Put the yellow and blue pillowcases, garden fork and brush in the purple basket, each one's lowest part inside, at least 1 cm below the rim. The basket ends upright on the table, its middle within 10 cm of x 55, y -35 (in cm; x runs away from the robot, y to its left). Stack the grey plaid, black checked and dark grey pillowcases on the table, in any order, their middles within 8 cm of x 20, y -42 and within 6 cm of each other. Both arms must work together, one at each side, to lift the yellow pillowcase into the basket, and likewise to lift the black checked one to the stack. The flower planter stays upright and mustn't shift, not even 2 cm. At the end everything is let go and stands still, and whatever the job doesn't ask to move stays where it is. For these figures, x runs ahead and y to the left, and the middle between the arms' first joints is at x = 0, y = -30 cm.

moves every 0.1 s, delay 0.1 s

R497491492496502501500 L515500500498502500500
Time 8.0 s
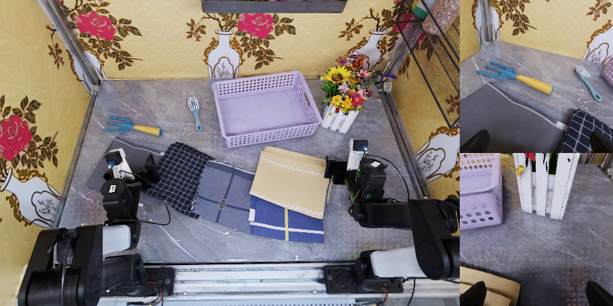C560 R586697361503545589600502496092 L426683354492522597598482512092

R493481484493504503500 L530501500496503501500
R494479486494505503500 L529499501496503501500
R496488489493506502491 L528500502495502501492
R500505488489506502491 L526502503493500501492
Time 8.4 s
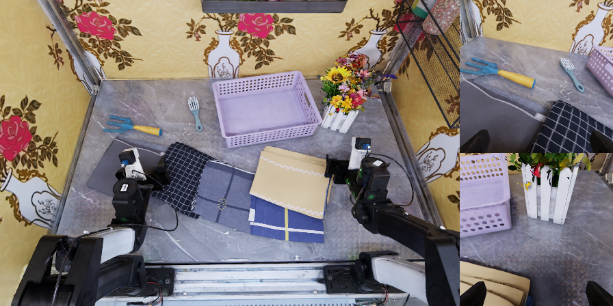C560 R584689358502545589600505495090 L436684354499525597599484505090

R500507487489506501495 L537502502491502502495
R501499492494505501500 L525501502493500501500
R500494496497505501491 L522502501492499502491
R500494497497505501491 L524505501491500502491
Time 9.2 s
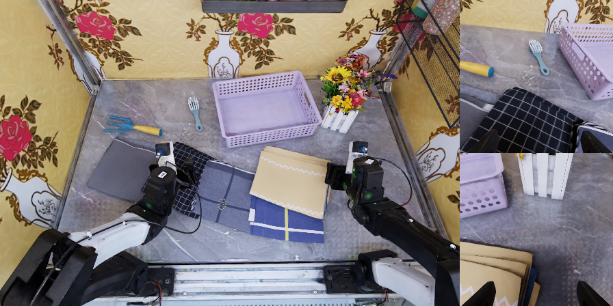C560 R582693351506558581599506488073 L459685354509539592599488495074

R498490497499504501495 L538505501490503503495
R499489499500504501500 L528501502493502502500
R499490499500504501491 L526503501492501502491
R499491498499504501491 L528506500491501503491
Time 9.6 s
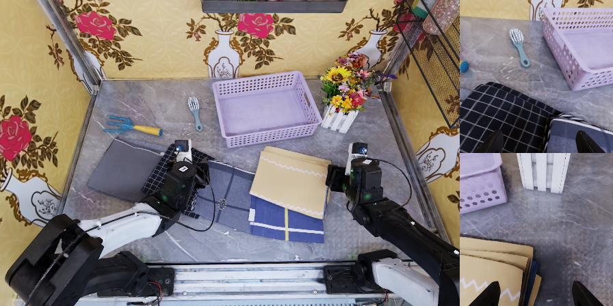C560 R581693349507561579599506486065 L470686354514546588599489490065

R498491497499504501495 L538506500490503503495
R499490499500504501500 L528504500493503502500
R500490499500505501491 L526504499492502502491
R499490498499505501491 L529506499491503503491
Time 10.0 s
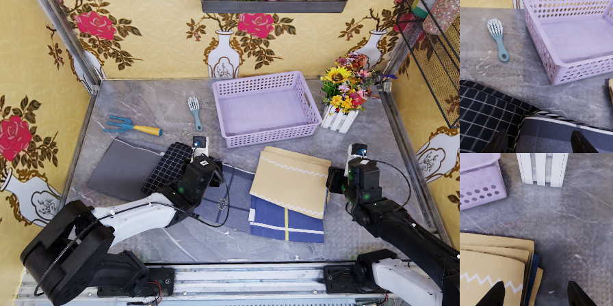C560 R581693347508563577599507484056 L481687355517553583598490486056

R498489497499505501495 L541505500490504503500
R499489499500504501500 L531504499492503503500
R500491497499504501491 L529506498492503503491
R500492496499504501491 L530508497490504503491
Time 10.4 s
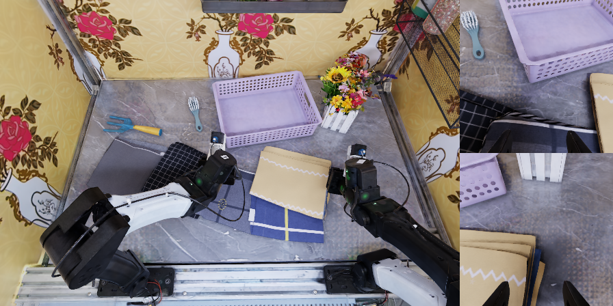C560 R580693346509566575598508482048 L493687355520559578598491481048

R499490496499504501495 L540507497489506503500
R499489499500504501500 L531505497491505502500
R499491497499505501492 L529507496491504503493
R498493496498505501492 L526510495491504503493
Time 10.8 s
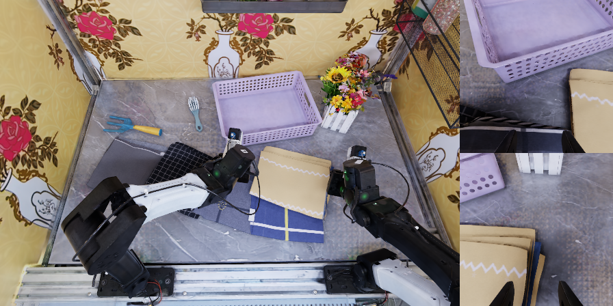C560 R579693344509568573598508480040 L504688356523565572597491477040

R498493494498505501500 L529510496491505503500
R499493495498505501500 L526509495492505503500
R500492497499505500500 L519506496493503502500
R500493496499505500500 L516507496494502502500
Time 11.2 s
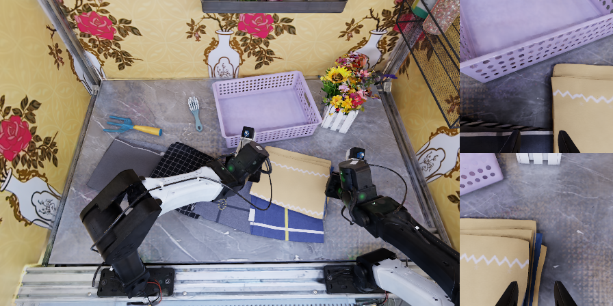C560 R578694341510571569597509477034 L513690355525571566596491473035

R499495495498505501500 L513508496495502502500
R499496494498505501500 L512508496495502502500
R499495495499505501500 L510507497496502502500
R499495496499505500500 L511506498496502501500
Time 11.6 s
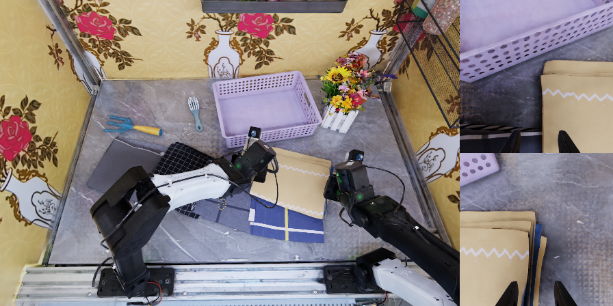C560 R577696339511574566596509474034 L516691355526573563595491471035

R499494496499505500500 L511505498497502501500
R500494496499505500500 L512506498497502501500
R501493498500505500500 L509505497497501501500
R502493500500504500500 L506504498
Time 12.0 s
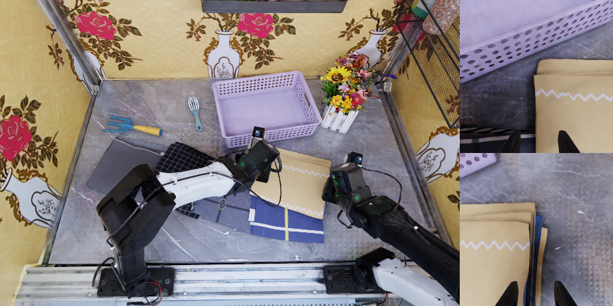C560 R575697337511577563595509472034 L519692355527575561595491469035

R502492502501503499500 L503502498
R501491503502502499500 L503502498
R502491504502502499500 L503502499
R501491504502502499500 L503502499
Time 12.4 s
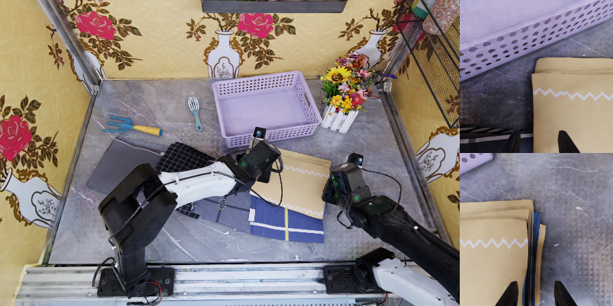C560 R576697336512577562595509470034 L519693355526575560595491469035

R501492503 L503501499
R501496502 L502502498
L501501499
hold
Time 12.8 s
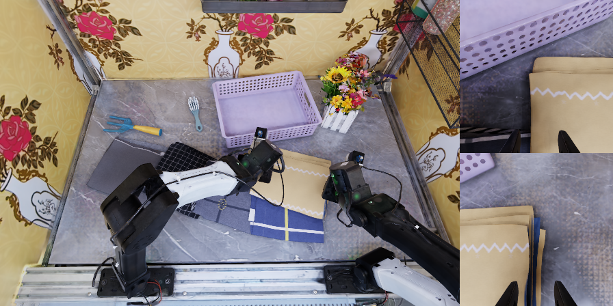C560 R576695337513576563595509469034 L520693354526576559595491469035

hold
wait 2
R500505502 L501505503
R501509504 L502509505
R502521509 L504520510
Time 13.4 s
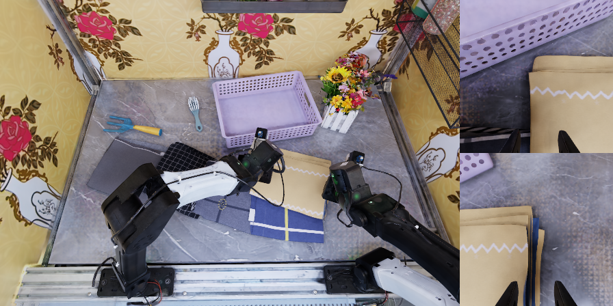C560 R576695337514576563595509469034 L520694354526577559595492469035

R503530512 L506526514
R502534508 L506525512
R499528506 L504520510503501497500
R495517505504498502500 L501511507503501497500
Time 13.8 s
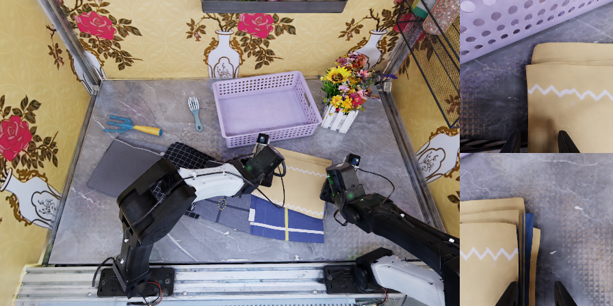C560 R577703339516577561594506467034 L522703356525578558595493469035

R496516500502498502500 L498512502
R497515495499497502466 L498511499501501499465
R497515492497497502466 L498511498501501500465
R498516489495497501487 L497512495499502501486
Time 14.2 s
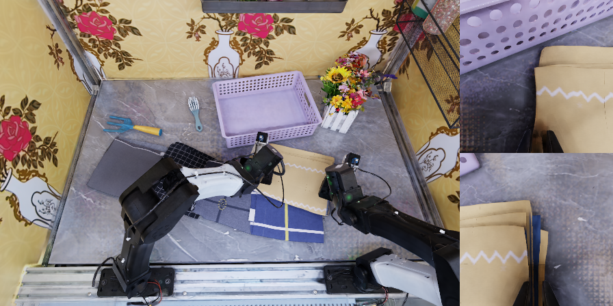C560 R578704342518573566593508465010 L522703358525575561595492470012

R494516489495496502492 L499511495499502500492
R494515489495496502492 L499510495498502500492
R494515489495496502492 L499510495498501500492
R493507487495496502492 L500502491
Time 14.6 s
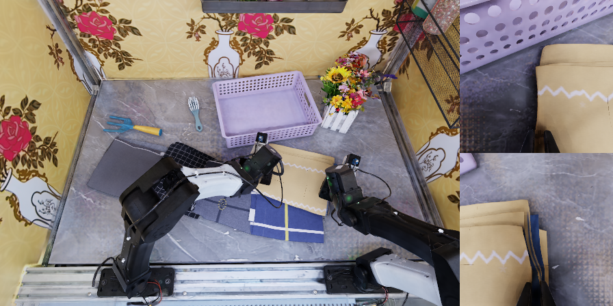C560 R578704342519572567593509465008 L522704358526575561595492470009

R492500484494496502492 L501495488
R490486479494496502492 L504481481
R488474476494496502492 L507467475
R487470481495496502492 L508461477
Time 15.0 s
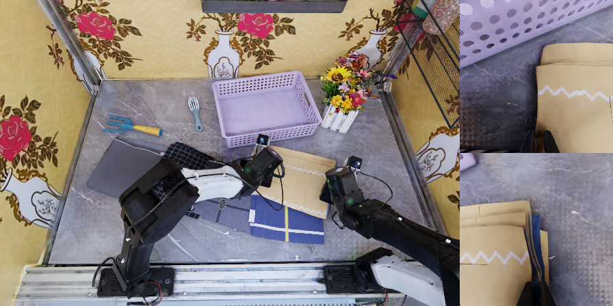C560 R578703338519573566593508465008 L522704355525577559595494468009

R488470487497496502492 L510456484501499496492
R492482492497498502492 L513459494503499494492
R496490494 L513463499504500493492
R498494497 L512467503504500493492
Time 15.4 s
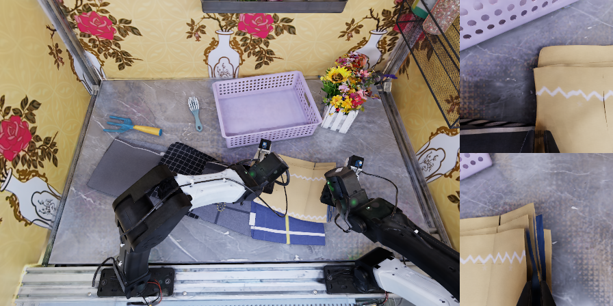C560 R575696334516575564594509467008 L521701349521580557595496469009

R497494500 L511469504504500493492
R496492501 L511468506504500493492
R496492502 L512468506505500492492
R496492503 L511471506505500493492
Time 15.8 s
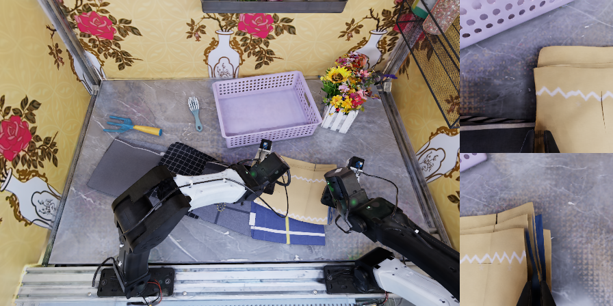C560 R576696333517576563594508466008 L522699348522580556595496469009

R496494502 L507480505504500495492
R498498501 L503491505502499498492
L499500505
L498502504
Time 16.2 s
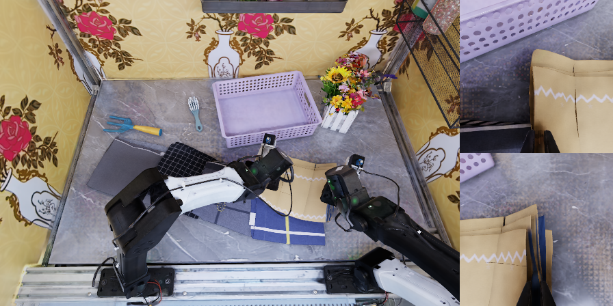C560 R575694334515576564594510467008 L525693348527577558594491468009

L498502503
L498502503
L498502503
L498502503
L498502503
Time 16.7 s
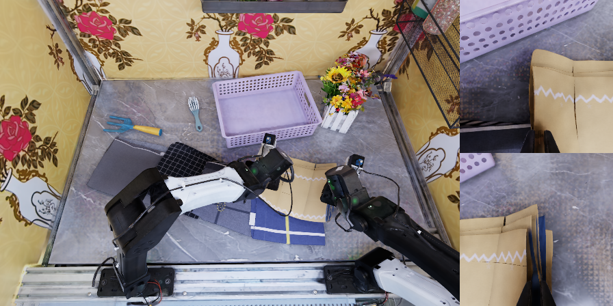C560 R574694334514576564594510467008 L525692348528576558594491468009

L498502503
L498502503
L498502502
L498503502
L497503502
L498502502
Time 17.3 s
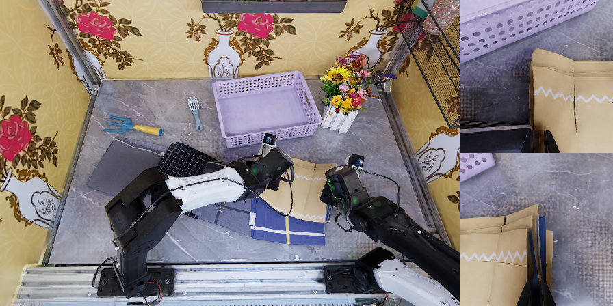C560 R574694334514576564594509467008 L525693349527576558594491468009

L498500502
L499500501
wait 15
R499494500 L500494500500500499492
R499488500 L500489500500500498492
R498471500500500499492 L501473499499500496492
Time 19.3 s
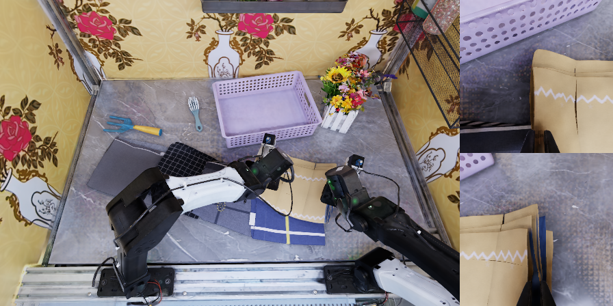C560 R575694334515576564594509468008 L525693349526576559595492469009

R496455501 L501457498498500493492
R496444500 L502440497498500490492
R498442497499500498492 L502430495497501488492
R499447505497499494492 L494432502497498491492
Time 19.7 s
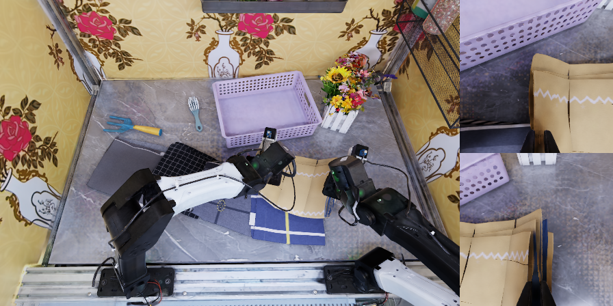C560 R572681336512575565595511469008 L526684349529576558594487469009

R498451515496497491492 L487439508497496494492
R496469527495495489492 L481461517497494497492
R496487534495494489492 L478478522497493498492
R496497535496493491492 L480488523497493499492
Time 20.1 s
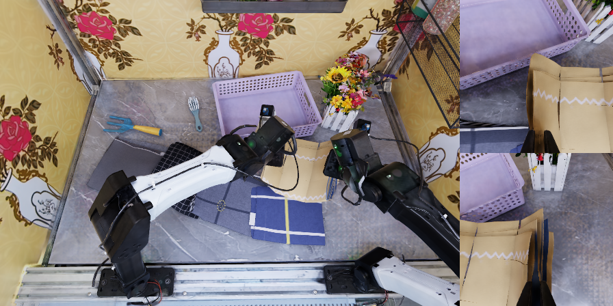C560 R569666343513575565596507473008 L525667354532574560594480474009

R492493539499492494492 L484493525498494499492
R488488545502491495492 L487494529499494498492
R486488548503491496492 L487499531499493499492
R491490533503493497492 L491500521499495499492
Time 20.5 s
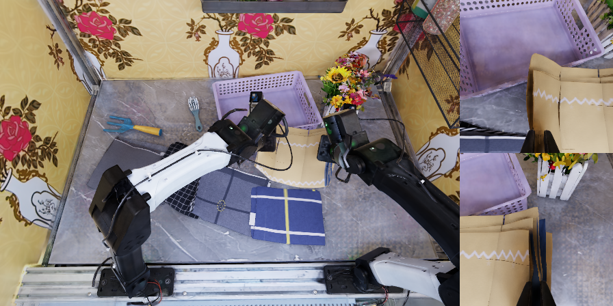C560 R567667355514577562598499479008 L519665363528574561596479482009

R492490533503493497492 L492498521499496499492
R492490536502493496492 L491497523500495498492
R490491546502493495492 L488496531500494498492
R493492534502495496492 L490498523500495498492
